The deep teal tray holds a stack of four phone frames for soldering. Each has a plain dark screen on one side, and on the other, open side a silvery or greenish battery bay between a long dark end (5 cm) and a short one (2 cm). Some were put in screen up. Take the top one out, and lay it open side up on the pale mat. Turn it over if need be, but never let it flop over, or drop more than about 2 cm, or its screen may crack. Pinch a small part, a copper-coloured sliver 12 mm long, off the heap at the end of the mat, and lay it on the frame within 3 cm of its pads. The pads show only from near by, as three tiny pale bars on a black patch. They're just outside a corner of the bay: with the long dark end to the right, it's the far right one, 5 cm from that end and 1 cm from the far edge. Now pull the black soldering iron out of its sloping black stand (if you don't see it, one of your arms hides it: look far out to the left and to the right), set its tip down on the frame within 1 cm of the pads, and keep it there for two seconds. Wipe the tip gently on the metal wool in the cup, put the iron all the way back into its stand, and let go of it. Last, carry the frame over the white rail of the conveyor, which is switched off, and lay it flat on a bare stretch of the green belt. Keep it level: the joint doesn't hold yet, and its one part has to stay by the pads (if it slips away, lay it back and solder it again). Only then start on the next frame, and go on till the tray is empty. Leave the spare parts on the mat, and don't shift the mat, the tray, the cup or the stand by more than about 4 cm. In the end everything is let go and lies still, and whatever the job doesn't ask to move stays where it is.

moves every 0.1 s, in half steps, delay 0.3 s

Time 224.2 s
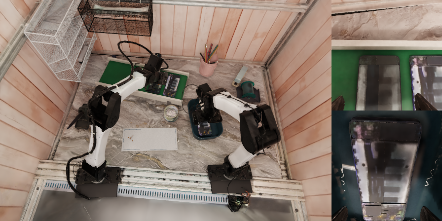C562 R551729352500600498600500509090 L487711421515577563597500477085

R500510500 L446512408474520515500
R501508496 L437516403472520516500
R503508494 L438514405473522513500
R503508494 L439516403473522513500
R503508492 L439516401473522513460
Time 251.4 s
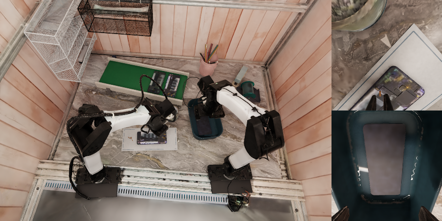C562 R550714352500600499600500506086 L491727345511599512569501428010

L502474504
L505474505
L505476505
L504480503
L502488502
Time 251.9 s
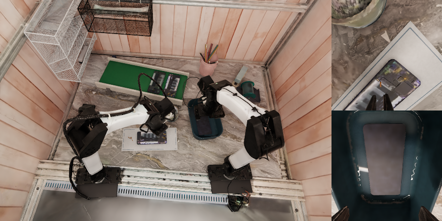C562 R550714352500600499600500506086 L491724345510599511569501428010

L500496502
hold
hold
hold
L472496503500494500538
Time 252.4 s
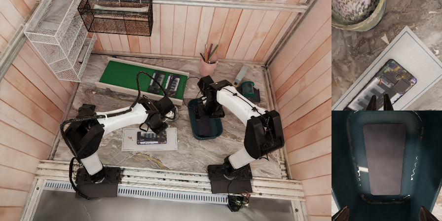C562 R550714352500600499600500506086 L491721345512599512569501428010

L442490505502490500538
L416486505504486500520
L431492497502492500500
L431496497500492502500
L427502497500492504500
L409502495499488504500
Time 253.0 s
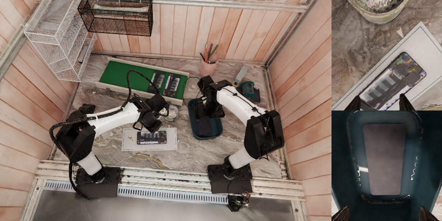C562 R550714352500600499600500506086 L483718347513598515574501432047

L431502493499492504500
L433500494500494502500
L429502493498494502500
L410502493498490502500
L436502492498494502500
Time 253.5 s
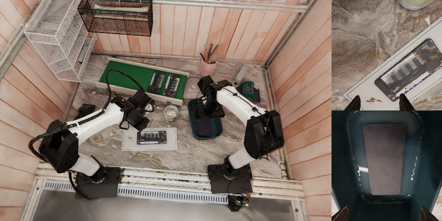C562 R550714352500600499600500506086 L469714349513597519579501439047

L438504490498496502500
L432504490496496502500
L414502493496490500500
L412498493498490498500
L418498490498492496500
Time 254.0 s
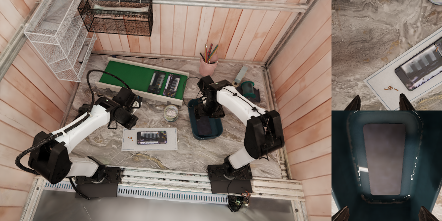C562 R550714352500600499600500506086 L455711351511597523584503446047

L422500490496494497500
L452508488494500497500
L454508490496500497500
L449504492498498496500
L429498497499490494500
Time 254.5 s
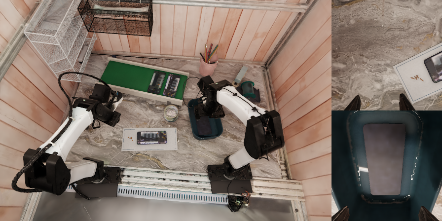C562 R550714352500600499600500506086 L435707353508596528591505458047

L451500496499496494500
L456498500499498494500
L452492504501496494500
L433484510503490494500
L453490510503494494500
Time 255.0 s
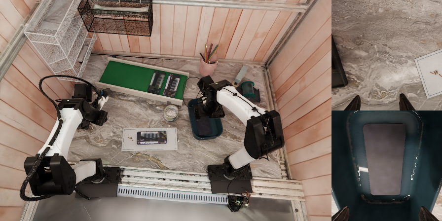C562 R550714352500600499600500506086 L421706353506596528594504467047

L455494510501498494500
L451496510501496492500
L431490513503490492500
L453494512503496494500
L458496515503498494500
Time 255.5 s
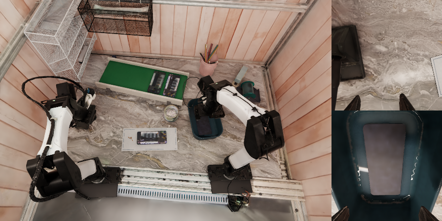C562 R550714352500600499600500506086 L408703354503595531597505476047

L460500515503498492500
L452500518503494492500
L458500517505496493500
L474502517505500493500
L486512518503502494500
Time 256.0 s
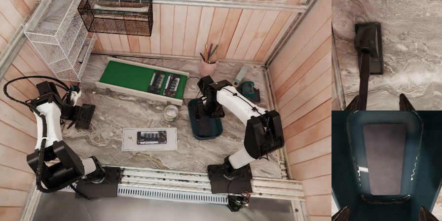C562 R550714352500600499600500506086 L394700355501594533599504485047

L497522521503502494500
L501526520503504494500
L501528520503502494500
L502532518501502494500
L504536516501502492500
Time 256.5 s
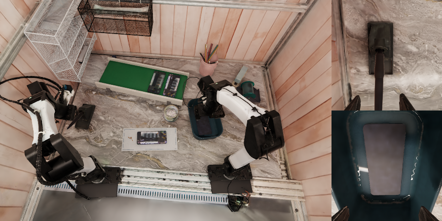C562 R550714352500600499600500506086 L388701356500594534599504489047

L504538514501502492500
L505534511501502492500
L507528509501502492500
L507524507501502492500
L509522505499502492500
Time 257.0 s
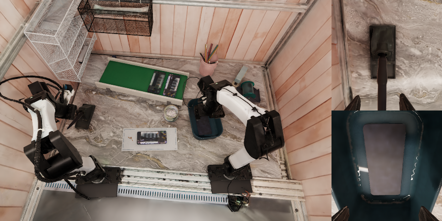C562 R550714352500600499600500506086 L387703358500594534599504489047

L509522505499502492500
L511522505499502492500
L509518505499502494500
L506510503
L502502504
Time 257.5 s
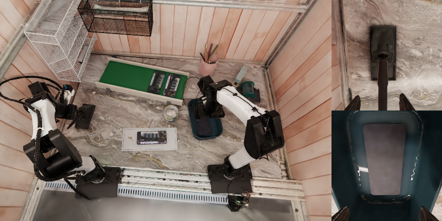C562 R550714352500600499600500506086 L387704358501594535599503489047

hold
hold
hold
hold
L498522502500500500500
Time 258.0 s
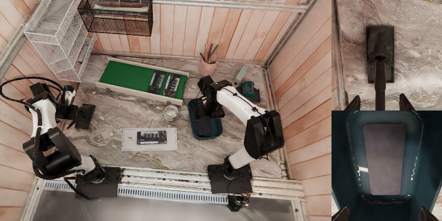C562 R550714352500600499600500506086 L388706359503594535599501488047

L495540505502498502500
L495540507
L494534513
L492522519506498503500
L494522519
L496516513
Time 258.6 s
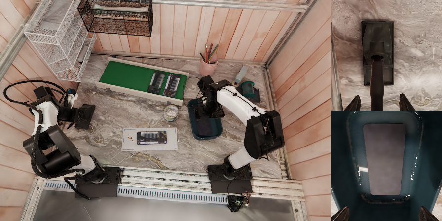C562 R550714352500600499600500506086 L388712358504594533599500488047

L496512513
L499512510500498502500
L501516510
L503518508
L501518506
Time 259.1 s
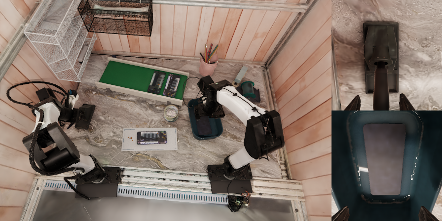C562 R550714352500600499600500506086 L387716360503594535599501488047

L499512504
L497508504
L497502504
L496500502
hold
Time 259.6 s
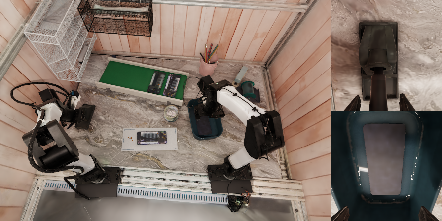C562 R550714352500600499600500506086 L388719361504594535599501487047

hold
L498502500498498500460
L498502500498498500460
L498500500498498500473
L498500500498498500483
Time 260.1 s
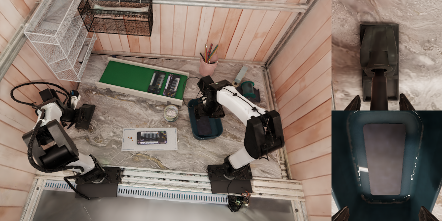C562 R550714352500600499600500506086 L388719361503593535599501488038

L498500500498500500483
L498500500498500500483
hold
hold
L500492488490502501490
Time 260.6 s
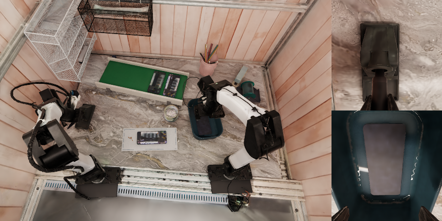C562 R550714352500600499600500506086 L388719361503594535599501489019

L501484478480502502490
L500476466482502500490
L498468454486502500490
L499464444492502499490
L500458436494504499490
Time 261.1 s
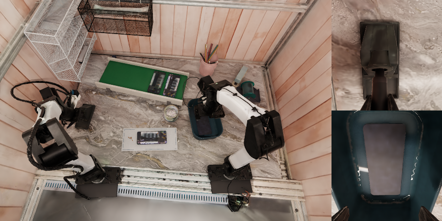C562 R550714352500600499600500506086 L388719361503595531599501489019

L501450425496504499490
L502448421496506499490
L503444413496502497490
L507438408493498495490
L522416431493498495490
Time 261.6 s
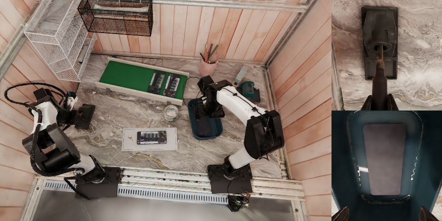C562 R550714352500600499600500506086 L387713353503596527599500488019

L539396457496502497490
L566386496496508497490
L589390517494512497490
L608400527489510495490
L610410522487506494490
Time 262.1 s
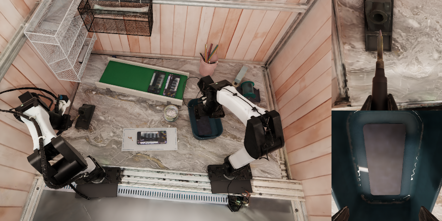C562 R550714352500600499600500506086 L387700343503597523600499490019

L596432512485500496490
L585448503488496498490
L576458498490494499490
L550468494492492499490
L552472495496494499490
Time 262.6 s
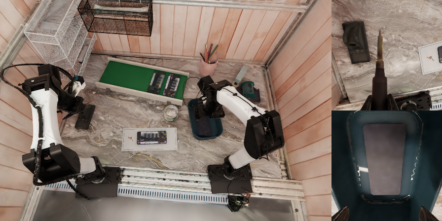C562 R550714352500600499600500506086 L408681353506598520597499476019

L560476496498496500490
L577474500500502502490
L561476500
L556486495500498500490
L561496490500498500490
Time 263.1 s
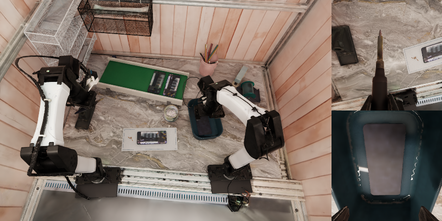C562 R550714352500600499600500506086 L422677354506598516596498473019

L575498489502500500490
L559498491
L553506489504498500490
L557516487504500501490
L568526481504502501490
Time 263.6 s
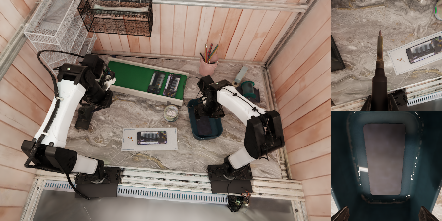C562 R550714352500600499600500506086 L438676354507599515594498466019

L555522485
L548524484506498499490
L550528482506500499490
L559536472506502499490
L548524478506500497490
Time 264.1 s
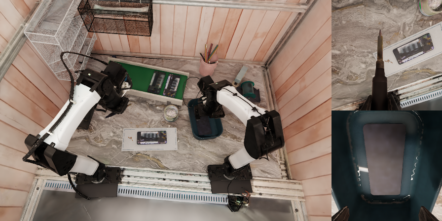C562 R550714352500600499600500506086 L452680350506599513592499461019

L542526479508498497490
L541530477508498497490
L548542466508502497490
L539528473507500495490
L539526477509500495490
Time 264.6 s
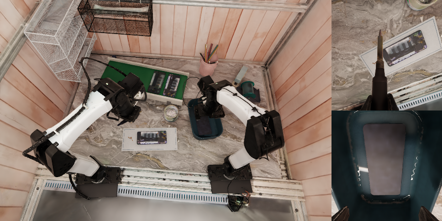C562 R550714352500600499600500506086 L463688344505599512590501456019

L541528477509498495490
L546540468509502495490
L537532475507500495490
L529534486507498495490
L524534495507496495490
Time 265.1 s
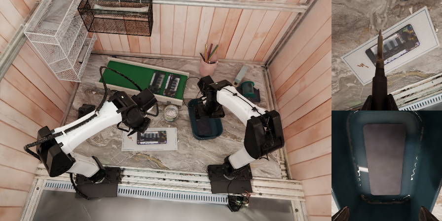C562 R550714352500600499600500506086 L472697336505599513587502451019

L519540494506498497490
L519536492
L512520499506498497490
L504516503506498497490
L499514506
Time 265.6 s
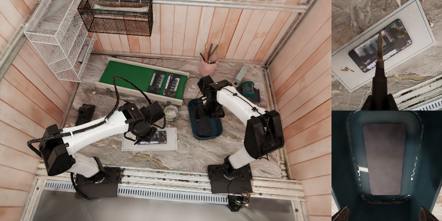C562 R550714352500600499600500506086 L478705330506599513586502449019

L495518505
L495518505
L495518505502498500490
L495518505
L494518503
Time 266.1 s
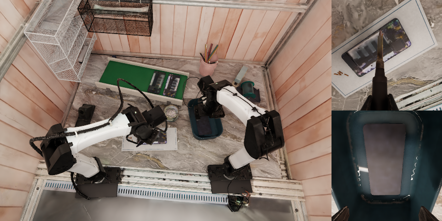C562 R550714352500600499600500506086 L479709330506599514586502449019

L494512503
L495504505
L497500504
L495500505
L494500503
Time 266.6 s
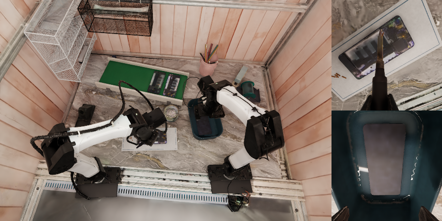C562 R550714352500600499600500506086 L479712329506599514586502449019

L494500503
L494500503
L494498503
L496496502
L498494502
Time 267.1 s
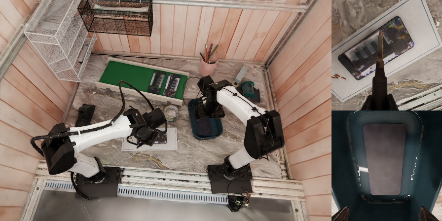C562 R550714352500600499600500506086 L479713330506599514586502449019

L500494502
L500494500
L502496500
hold
hold
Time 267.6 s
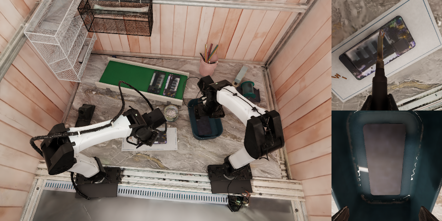C562 R550714352500600499600500506086 L479713330506599515586502449019

hold
L506508499
L514516496
L514524496
L510532497
L506530497
L504528498
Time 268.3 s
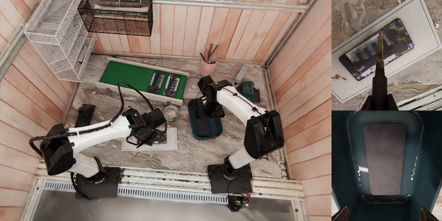C562 R550714352500600499600500506086 L479712330507598516587501450019

L504526498
L502526498
L499526494
L497526492
L497522492
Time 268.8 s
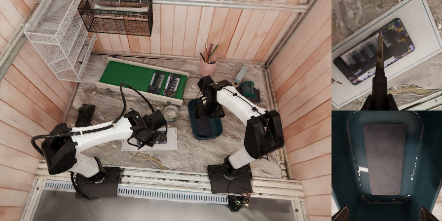C562 R550714352500600499600500506086 L480716330508598516587501450019

L499516494
L500514496
L499514494
L499512494
L497512494
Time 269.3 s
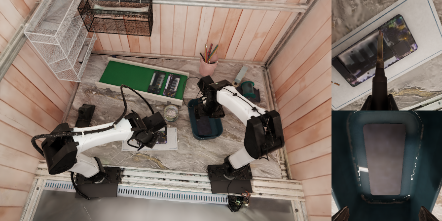C562 R550714352500600499600500506086 L479718329507598516587502450019

L497510492497500504490
L497510494497500504490
L495510493497500504490
L493508495495500505490
L493508493495500505490
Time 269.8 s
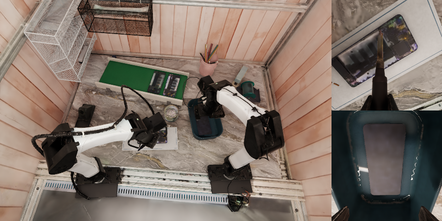C562 R550714352500600499600500506086 L480718330508598518587502450019

L493506493495500505490
L495504495
L495504495
L495504495
L495502495
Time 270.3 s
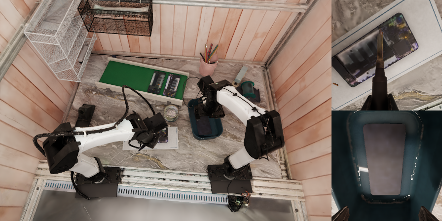C562 R550714352500600499600500506086 L480719330507598518587503450019

L495502495
L495502495
L495502495
L495500495
L495500495
L495500495
L495500495
L495500495
L493500495
L495500495
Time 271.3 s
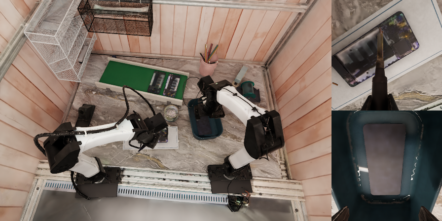C562 R550714352500600499600500506086 L480719330507598518587503450019

L495500495
L495500495
L495500495
L495500495
L495500495
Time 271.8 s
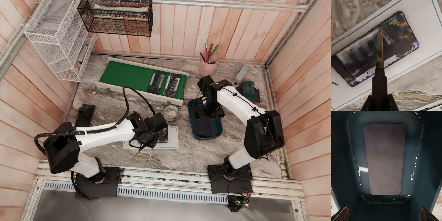C562 R550714352500600499600500506086 L480719330507598518587503450019

L495500495
L495500495
L495500495
L497500494
L497500494
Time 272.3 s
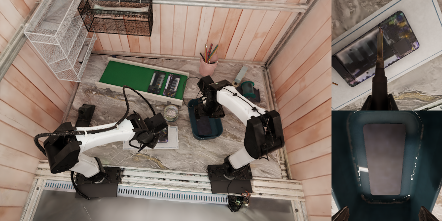C562 R550714352500600499600500506086 L480719330507598517587503450019

L497500494
L495500495
L495500495
L497500494
L497500494
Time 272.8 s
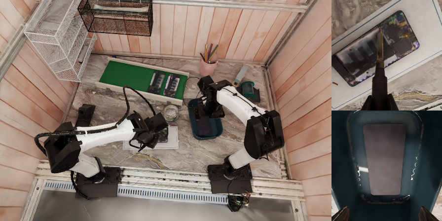C562 R550714352500600499600500506086 L480719330506598517587503450019

L497500494
L495500495
L504476498501504496490
L510450501503506492490
L516422514501510494490
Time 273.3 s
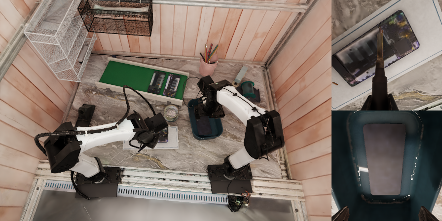C562 R550714352500600499600500506086 L480719330506598517587503450019

L525394535505514493490
L545396569509518493490
L550418594509520495490
L547444603508522501490
L534462578510520501490
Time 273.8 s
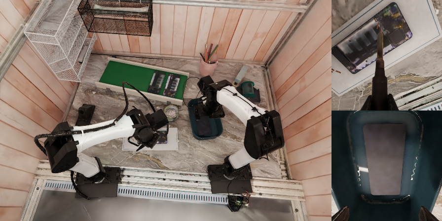C562 R550714352500600499600500506086 L481711327505600508584500446019

L536456580514522498490
L539450586514524496490
L547446603514524496490
L540456592516520496490
L532472577514518498490
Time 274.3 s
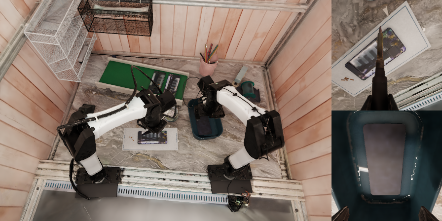C562 R550714352500600499600500506086 L487705338500600500578500438019

L526482565514516498490
L529486569516512496490
L527488569518510496490
L524484562519508494490
L519486552519506494490
